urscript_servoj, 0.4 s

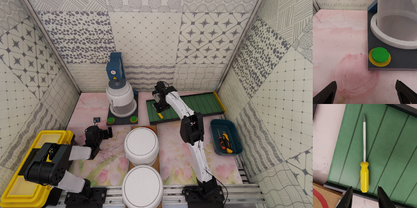R joints 23 138 132 -69 -2 -6, 485 -92 93, 22 13 -97, 48 -88 -1, 40. L joints -7 89 21 40 -10 -4, 370 288 57, 87 6 -49, 7 -100 0, 92. Camera -110 -44 889, 63 -2 -77, -2 -100 1
servoj([0.4036, 2.4044, 2.3104, -1.2061, -0.0279, -0.1022]) # right
rq_move(144) # right
servoj([-0.1226, 1.5604, 0.3613, 0.6942, -0.1803, -0.0737]) # left
rq_move(0) # left

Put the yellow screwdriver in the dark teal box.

servoj([0.4027, 2.3998, 2.2333, -1.1314, -0.0292, -0.1040]) # right
rq_move(142) # right
